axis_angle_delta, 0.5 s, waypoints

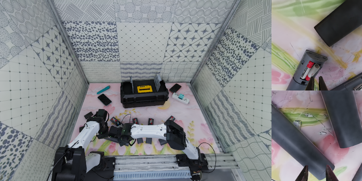R 140 143 45, 18 10 -98, 49 -87 0, 24. L 184 287 50, 8 -1 -100, 98 15 8, 6. Camera -112 91 877, 65 -4 -76, -4 -100 2

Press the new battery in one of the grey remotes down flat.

right position: 0.0 -0.4 -2.1; rotation: -0.99 0.11 0.01 2.2; gripper: 2.5
left position: 0.1 -0.2 -2.2; rotation: -0.05 1.00 -0.06 4.9; gripper: 0.5
